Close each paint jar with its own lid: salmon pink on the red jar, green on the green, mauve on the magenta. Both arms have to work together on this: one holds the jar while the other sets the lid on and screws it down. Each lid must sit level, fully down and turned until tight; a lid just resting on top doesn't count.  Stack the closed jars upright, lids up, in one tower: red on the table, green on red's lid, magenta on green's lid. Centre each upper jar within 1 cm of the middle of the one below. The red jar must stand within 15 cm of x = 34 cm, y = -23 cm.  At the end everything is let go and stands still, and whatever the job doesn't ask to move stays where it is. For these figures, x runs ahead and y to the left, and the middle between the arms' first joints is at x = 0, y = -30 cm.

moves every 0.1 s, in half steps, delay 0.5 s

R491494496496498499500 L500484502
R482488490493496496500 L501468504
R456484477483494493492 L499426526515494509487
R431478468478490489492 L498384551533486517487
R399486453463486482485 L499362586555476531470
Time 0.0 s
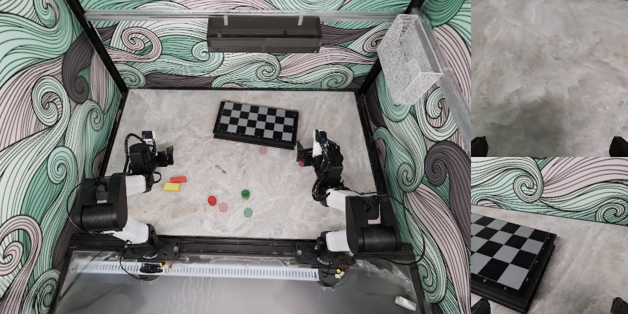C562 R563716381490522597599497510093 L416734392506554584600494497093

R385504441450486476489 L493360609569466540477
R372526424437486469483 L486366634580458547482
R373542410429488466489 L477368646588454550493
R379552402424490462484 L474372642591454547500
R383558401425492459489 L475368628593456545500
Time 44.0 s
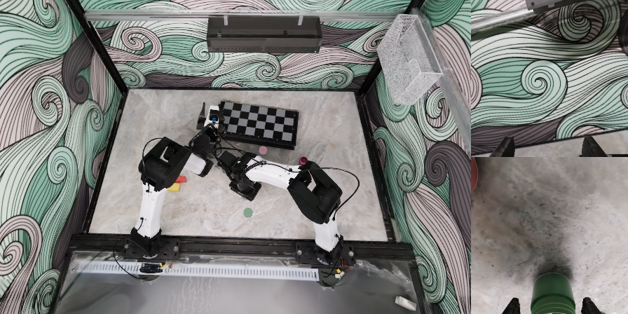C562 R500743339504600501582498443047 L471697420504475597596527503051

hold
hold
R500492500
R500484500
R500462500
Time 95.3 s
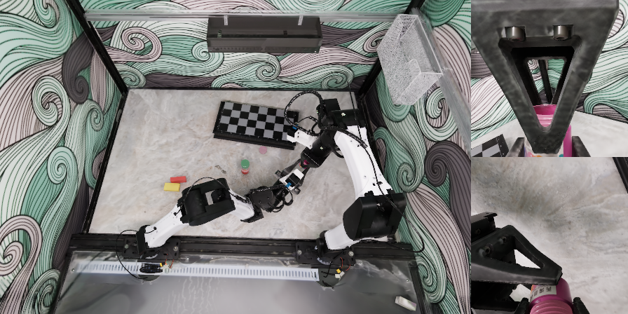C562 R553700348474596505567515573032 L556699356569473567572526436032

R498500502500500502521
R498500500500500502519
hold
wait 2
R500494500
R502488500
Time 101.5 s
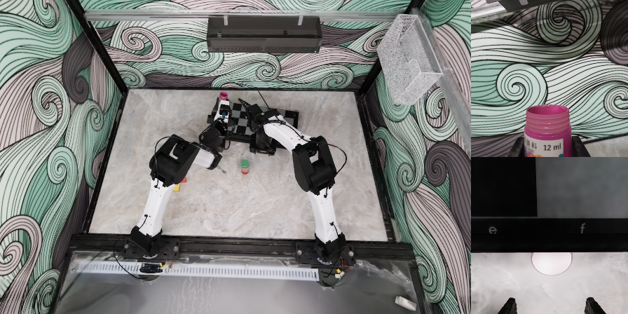C562 R519742382505599509597498477052 L482699428510474596597526497032

R513500519507500497500
R513500515
R514500513
R512500511
R512500511
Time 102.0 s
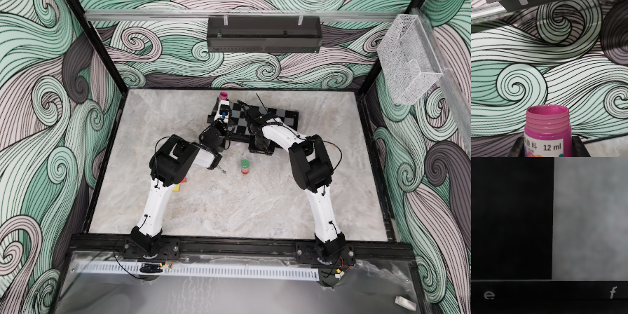C562 R518747386505599513598498478047 L482699428510474596597526497032

R513500509
R509500506
R505500503
hold
hold
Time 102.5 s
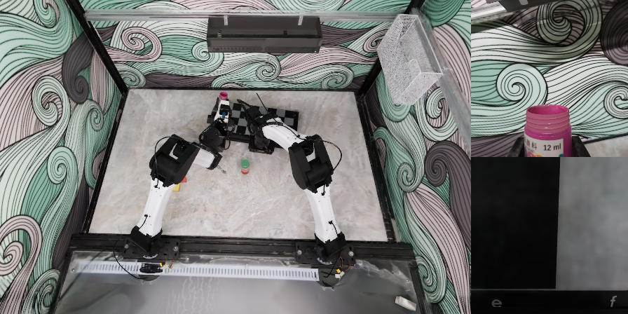C562 R518747387505599515598498478047 L482699428510474596597526497032

hold
R498500498500500502460
R498500498500500502460
R500502498500500502468
R501502496498500500468
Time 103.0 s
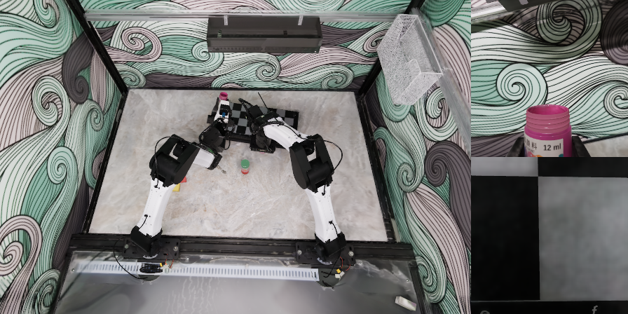C562 R520747388506598516598497478047 L482700428510474596597526497032

R501502496498500500468
R501502496
R501502496
R500492492
R500484490
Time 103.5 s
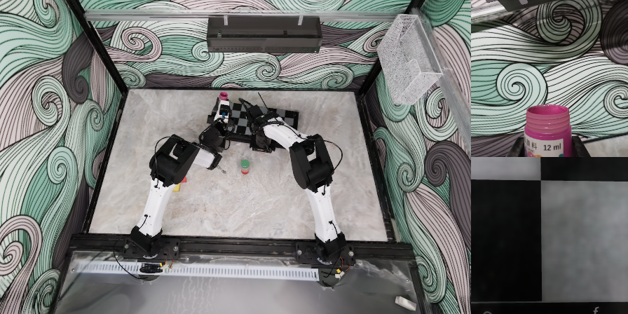C562 R520747388506598517598498478033 L482700428510474596597526497032

R499456485
R498430481
R505382474508464502490
R514338470516430503490
R529318457526390505490
R542328443528364504490
R556360425525348499490 L511500494500504500490
R556380421525338497490 L525500489500506500490
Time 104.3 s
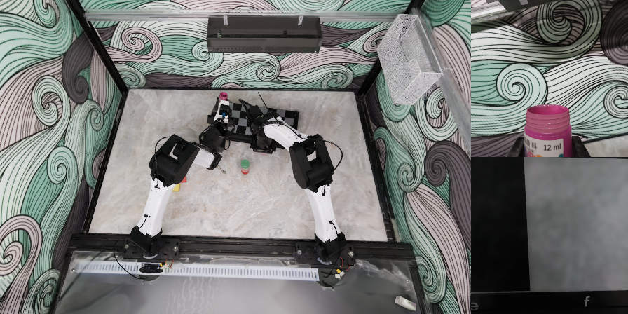C562 R521747387508599514597496478033 L481699428510474596597526497032

R554394413525330497490 L554500474500512500490
R552398402525326499490 L584500458502518500490
R552404394524324501490 L620500432502528500490
R554408384524322501490 L641500416500532500490
R548420383522334502490 L651502399500536500490
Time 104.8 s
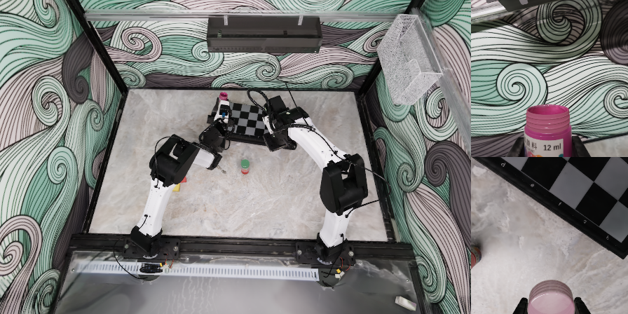C562 R532717375493596527590494543033 L482700428510474596597526497032

R541420388522344504490 L651502389500538502490
R523428407516378509490 L645502378500538502490
R507440422512412513490 L637504374500538502490
R491460443506446511490 L629504365500538502490
R484470458502468511490 L624502357500538502490
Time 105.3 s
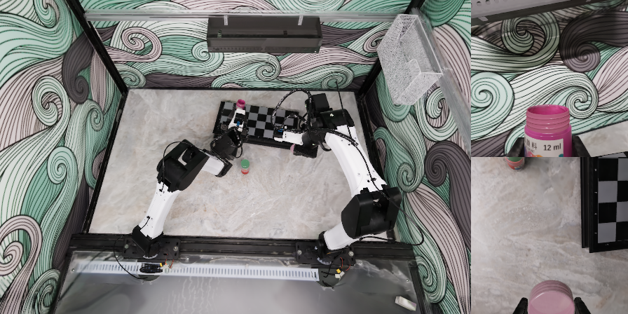C562 R550701360473594521521484597033 L502699416525473593595525482032

R483472472502484511490 L612502355500536502490
R484472480504490511490 L604502356500536500490
R483474484504494511490 L582502374500530500490
R485474485502498509490 L564502392500526500490
R488478487502500509490 L543502427500518500490
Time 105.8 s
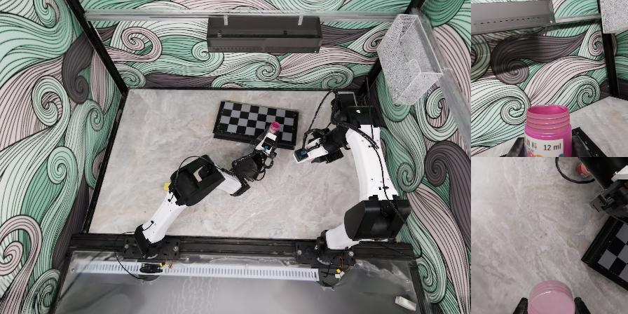C562 R559694351464593508466479591033 L530699392547474584588526459032

R492484490 L528502453500512500490
R495494495 L514502478
L508502491
L505502497
L505502497
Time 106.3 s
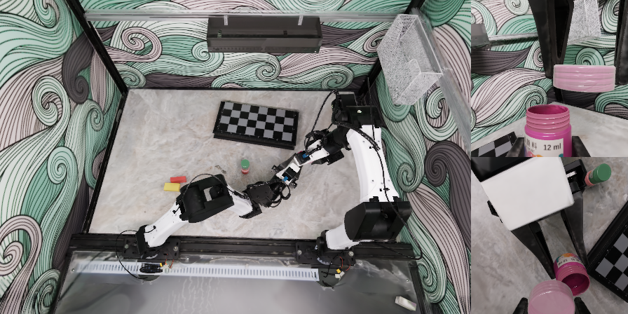C562 R558693349462592506459478589033 L552699362566474570575526439032

L505502497
L505502497
L504502499
L504502499
L504502499
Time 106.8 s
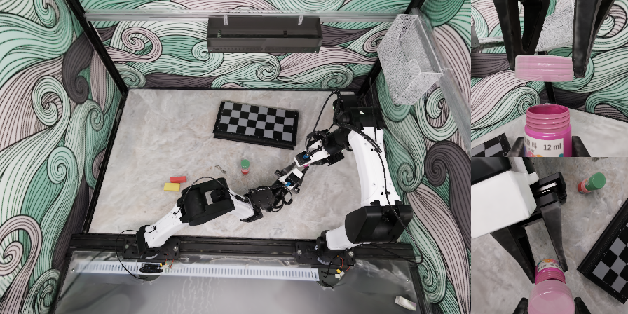C562 R557690348459591506460476588033 L555699357569474568573526436032

L504502499
L504502499
L504502499
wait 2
L502504500
L502506500
L500506500
L500506500
L500506500
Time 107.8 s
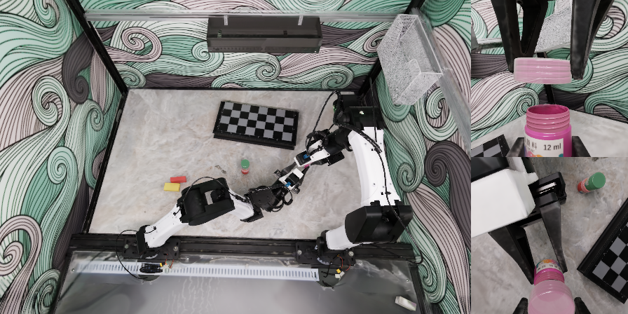C562 R557690348459591506460476588033 L555699356569473567572526436032

L500506500
R502504500 L500506500
R502508500496500499490 L500506500
R505516503492502498490 L500506500
R507524505490504500490 L500506500
R509528506488504500490 L500506500
R507528504488504500490 L500506500
R504528501486504499490 L500506500
R500528498485506501490 L500504500
R497528495485506501490
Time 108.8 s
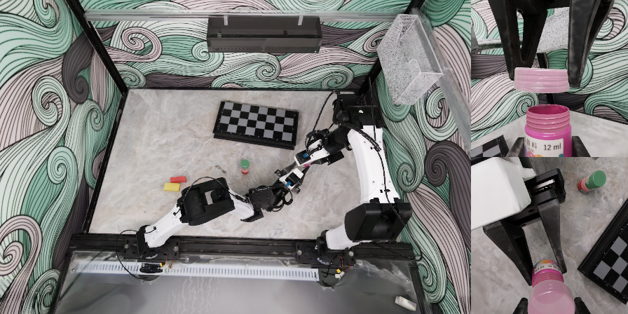C562 R557692349459591505461477589033 L555699356569473567572525436032

R495530493484504501490
R494526491486504499490
R494524491488502500490
R496520491490500500490 L498490500
R496516491492500500490 L498488500
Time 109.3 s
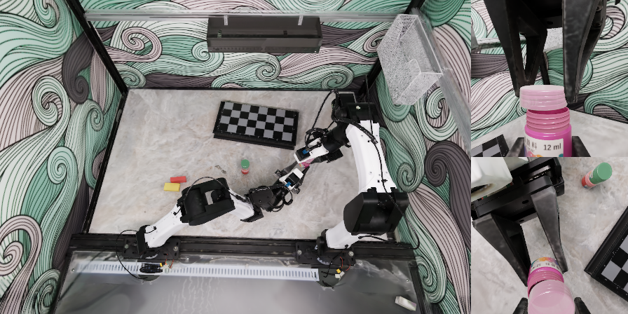C562 R558695351459591501463482591033 L555699356569473567572526436032

R496516491492500500490 L498488500
R496514491494500501490 L498488500
R496514491494500501490 L496488499
R497512495 L498488498
R496506497 L498488498
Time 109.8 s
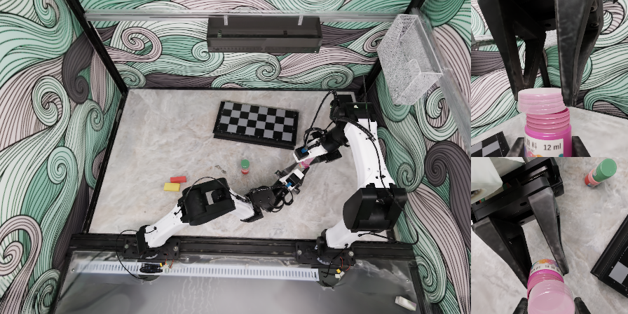C562 R558697351459591498465486593033 L556701357570475567571527435032

R496504497 L498490498
R496504497 L498490498
R496502497 L500490498
L500488498
L500488498
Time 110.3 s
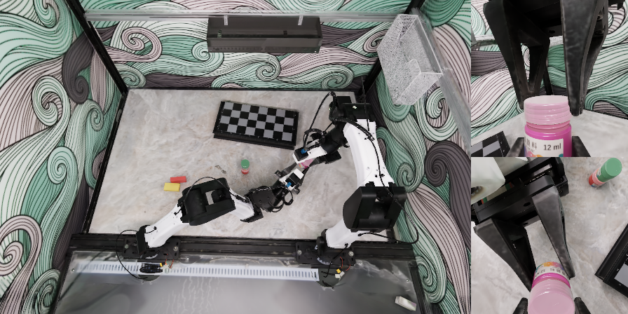C562 R558699350459591496466488593033 L556701357570475567572526436032

L500488498
R498500498496508499490 L500488498
R498500498494516499490 L500488498
R498500498488540500490 L500488498
R498500498482562500490 L500488498
R499498496473594501490 L500488498
R499496496467618502490 L500486498
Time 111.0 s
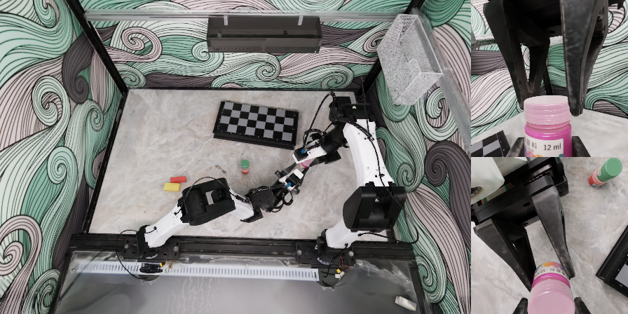C562 R558699350458591496466489593033 L556701357570475567572527436032

R499496496461640502490 L500486498503500496507
R497496493456654504490 L500486498
R497496493455662503490 L500486498
R497496495453666503490 L500486498
R499498496451668502490 L502490498
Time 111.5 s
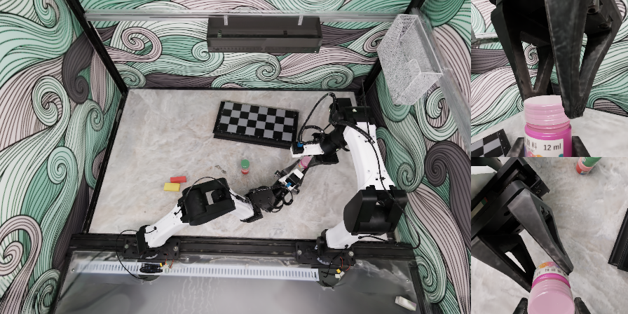C562 R557700349459591502498497600033 L555702357570476568572527436032

R501496496453670503490 L502496498
R503498496453672503490 L504496499
R503498495453672503490 L504496499
R503496495453672503490 L504496499
R502492498455674503490 L502494498
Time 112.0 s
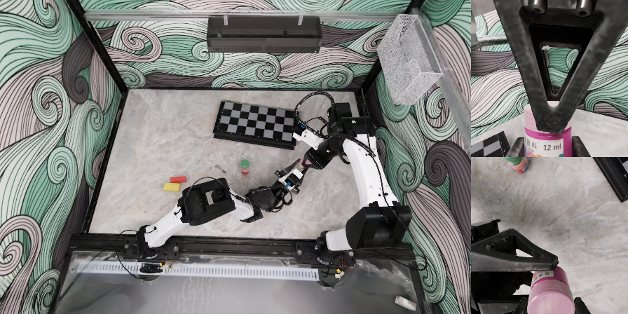C562 R554699348465592514571517568033 L555701357569474568572526436032

R502494498453674503490 L502496498
R504494499453674503490
R505494497455670501490
R507494497457668502490
R506492499464648499490
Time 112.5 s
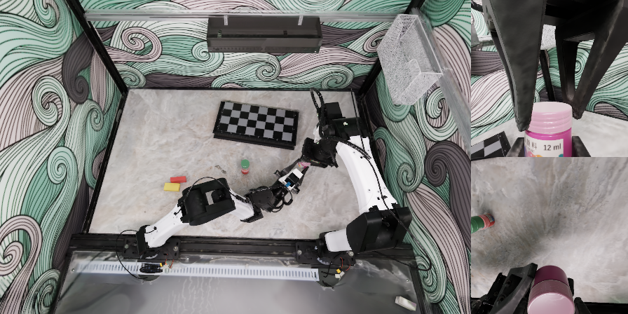C562 R551698351482597515589523461033 L555700357569474568573525436032

R507492504470632498490
R507492505480598498490
R507492507488570500490 L496500501
R506492509494546501490 L496500501
R506492509496532499490 L496500501
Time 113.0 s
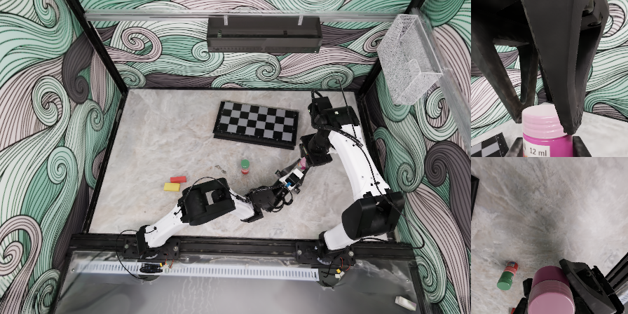C562 R551698353490599499518501402033 L556700356570474567572526435033

R504492509498522500490 L496500501
R504492509500516500490 L496500501
R506492509502512500490
R508492510502512500490
R507494507502508500490
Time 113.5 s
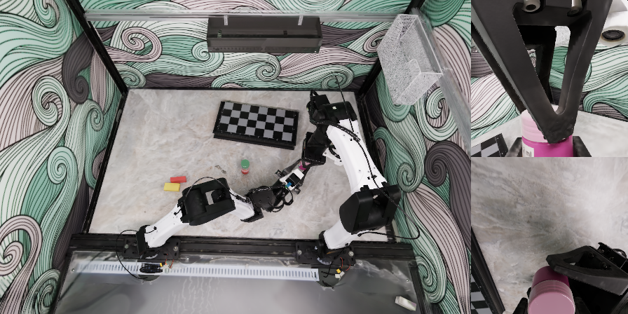C562 R552698354489599493474490404033 L556700356570474567571526435033

R507496507502506500490 L498504502
R507498507 L498506502
R505498507 L498506502
R505498507 L498506502
R503498507 L498506502
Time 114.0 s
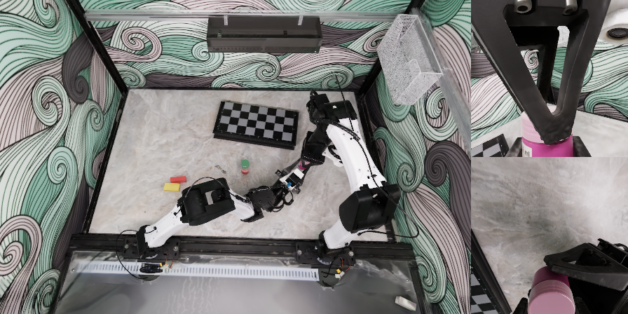C562 R552698354489599492469489406033 L556700356569474567572526436033

R503498507 L500508502
R503498505 L500508502
R504500503 L500508502
R504500503 L500508502
R504500503 L500508502
R504500503 L500508502
R504500503 L500508502
R504500503 L500506502
R504500503 L500506502
L500506500
L500506500
L500506500498500502520
L500506500498502502520
L502510500499502504512
R493498484494496501490 L503520505496500507500
R491498482494496501490 L503524505496500509500
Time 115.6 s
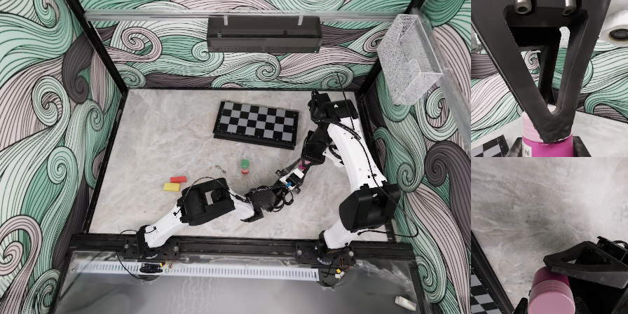C562 R552697354487599492466488407033 L556699356569473567572526436033

R493498482494496501490 L503524507496500509500
R493498484494496501490 L500522500496500509481
R493498486496496501490 L495516493496500507481
R494498491 L482506476499502504504
R495498495 L470492466500500500511
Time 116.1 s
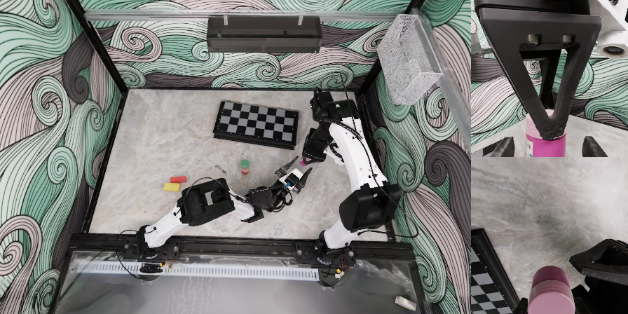C562 R554697357488599496464492407033 L555697356568470567573524436052

L452484495500492498513
L435476532501482496507
L414476595503470496505
L395482646503458496500
L379488670503452496500
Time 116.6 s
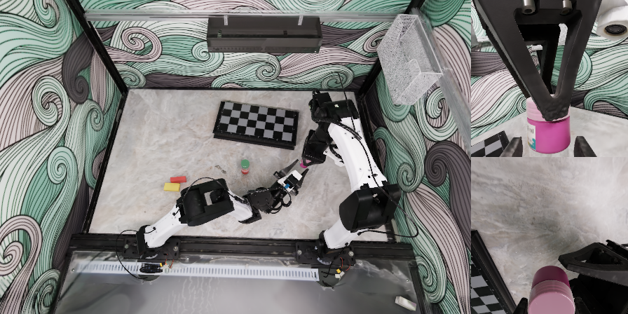C562 R554698355489599493465490407033 L554701354570475567571527435042

L373492666502452498500
R487500506502494498490 L369494647502456498500
R472502509503486496490 L365492636502458498500
R437506520505472493490 L355492626502458500500
R412512531507462487490 L348490621502458500500
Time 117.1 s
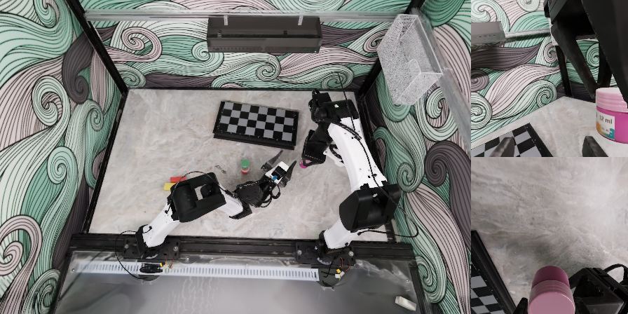C562 R554698355489599493465490407033 L540698367561476576579526445052

R379524545508450481490 L340490609504458501500
R360530556511444476490 L337492602504458501500
R353538563516438473490 L342496585502460502500
R355544561518436471490 L351494572502462502500
R382550552516442473490 L375494553502468502500
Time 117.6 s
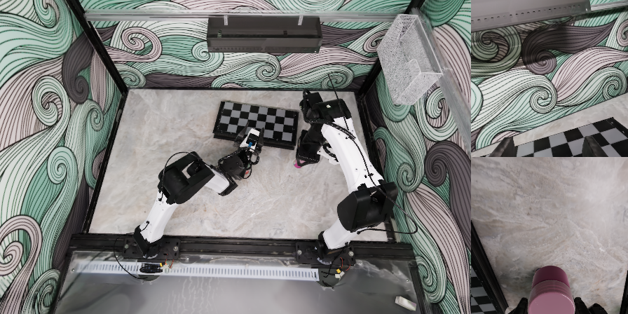C562 R546697355490599493475491404033 L510699399535477591592526472052

R405554546515448474490 L394492540502474502500
R451552533511462476490 L426494526502482502500
R482546527507474477490 L446496516502486502500
R504530521505486483490 L470498508502492502500
R508516520505492487490 L485498503502494502500
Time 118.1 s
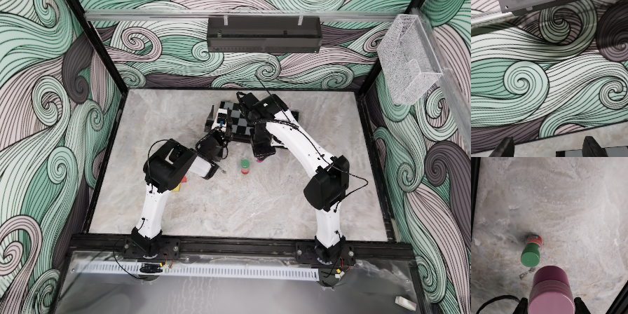C562 R511703363502600499517499402033 L477698418508477597597526498052

R511510515504496491490 L490498500
R509508514504498493490 L490498500
R510512512504500493490 L490498500
R510512512504500493490 L492498500
R508512510502500492490 L492498500
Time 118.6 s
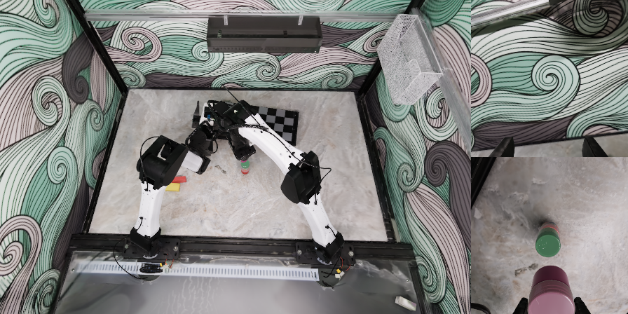C562 R499711366511599504538500408033 L465698423499476597596526507052

R507512507 L494498501
R503508505 L494498501
hold
R502494502
R500494500
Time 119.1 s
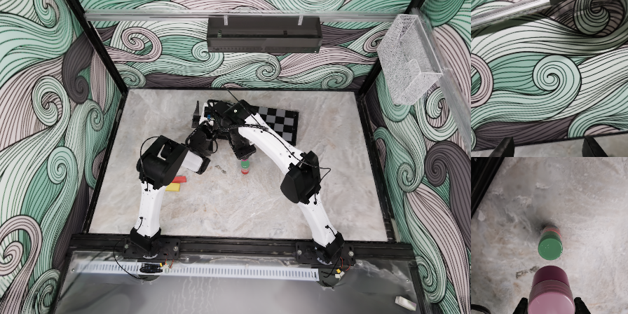C562 R499711367513599506540500408033 L464698423498476597596527508052

R500496500
hold
hold
R500504500
R502510500
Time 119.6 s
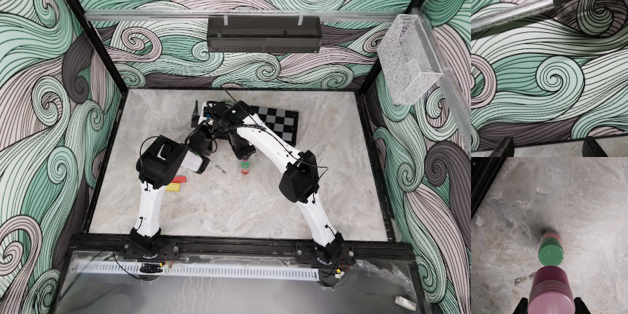C562 R500713368515599506540499408033 L463697423497475597596527510052

R504524503
R504540503
R501540504
R496530509505500505490
R493512513509502508490
R493500513508502510490
R496496509509502508490
R498492508507502507490
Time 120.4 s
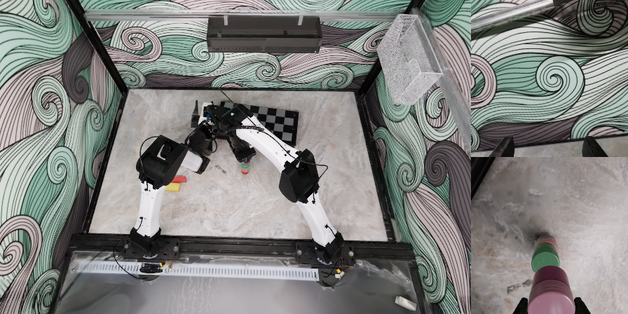C562 R501719367518598503540495409033 L463697423497475597596527510052

R499492506505502507490
R499490506505502505490
R499492506505502505490
R499490506505502505490
R499490506505502505490
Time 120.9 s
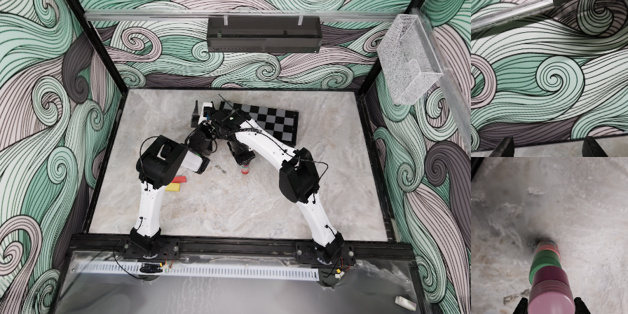C562 R500724367518598503541496409033 L463697423497475597596527510052

R499492504505502505490
R499492504503502505490
R500492502
R500492502
R500494498
R498494498
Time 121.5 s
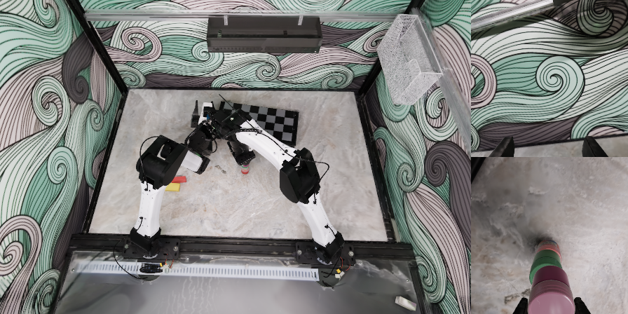C562 R500723368517598504541497409033 L463697423497475597596527510052

R498494498
R498496498
hold
hold
hold
hold
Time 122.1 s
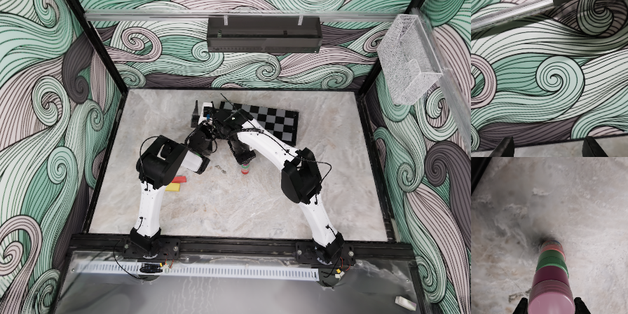C562 R501723368516599506540499408033 L463697423497475597596527510052

hold
hold
hold
hold
hold
R500508500
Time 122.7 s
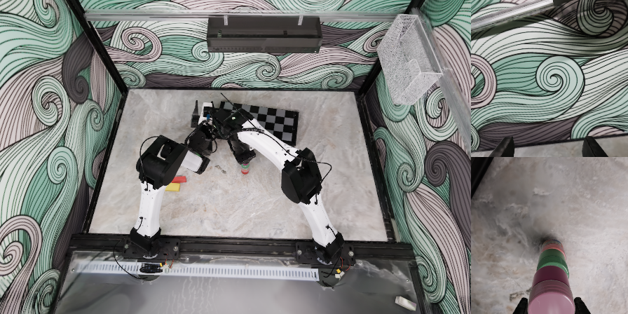C562 R500722368516599506540499408033 L463697423497475597596527510052

R500516500498500498490
R500516500498500498520
R500514500498500498520
R500514500498500498518
R500514500
R500514500
R500514500
R500510500
R500504500
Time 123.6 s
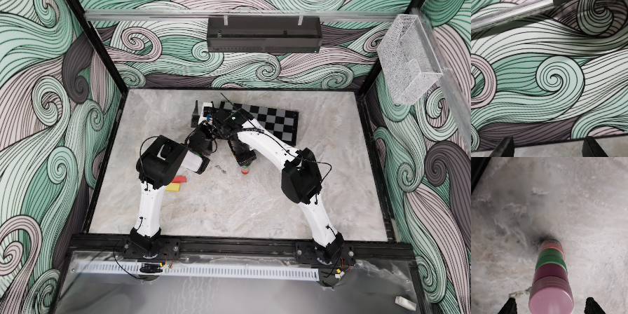C562 R500722368516599505540499408052 L463697423497475597596527510052

R500488500
R500474500
R502460498
R505456493497498495500
R521454476495498495500
R536456460495498495500
R542468455495500495500
R537464456496498497500
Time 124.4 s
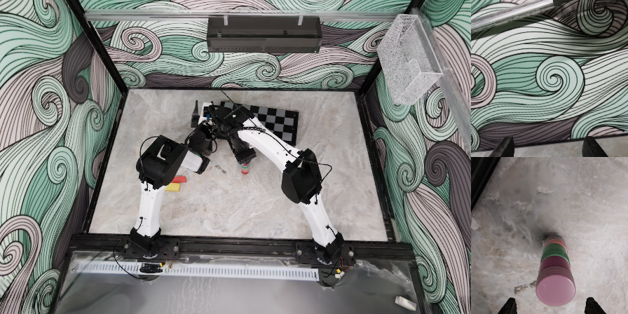C562 R500718369514599507540501408052 L463697423497475597596527510052

R522474474
R511492486
R506504491
R506508491
R505508493
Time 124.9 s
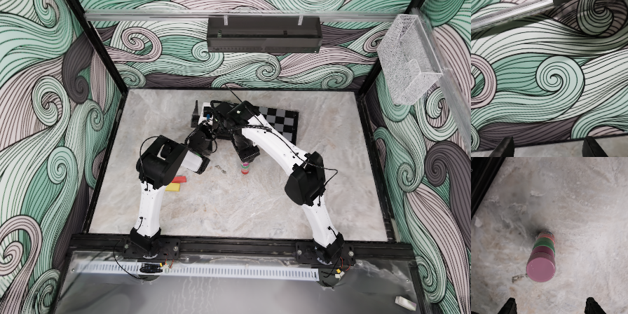C562 R502710366514599507540500408052 L463697423497476597596527510052

R505508493
R503504495
R503502496
hold
hold
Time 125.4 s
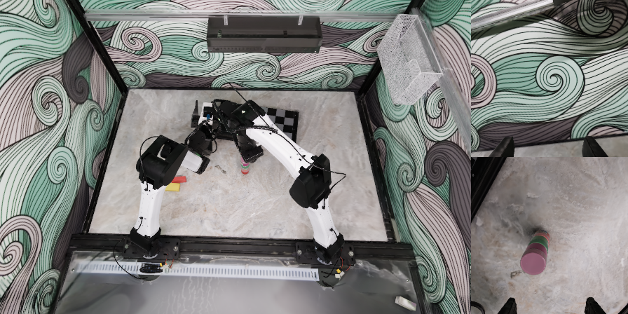C562 R505706363513599508540502408052 L463697423497476597596527510052

hold
hold
hold
hold
hold
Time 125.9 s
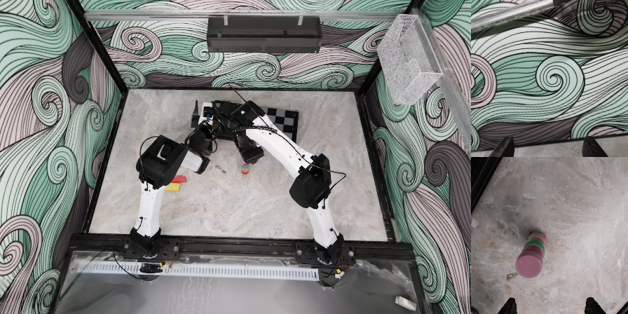C562 R505706363514599506540500408052 L463697423497476597596527510052

hold
hold
hold
hold
hold
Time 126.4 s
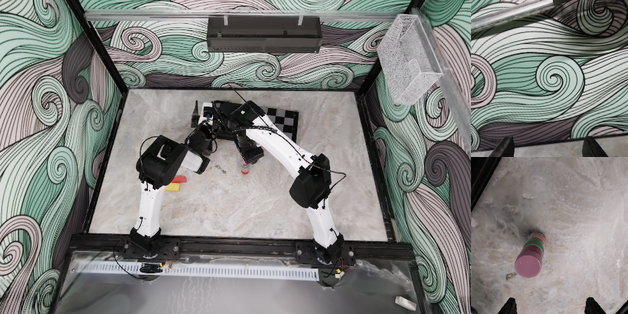C562 R505706363514599506540500409052 L463697423497476597596527510052

hold
hold
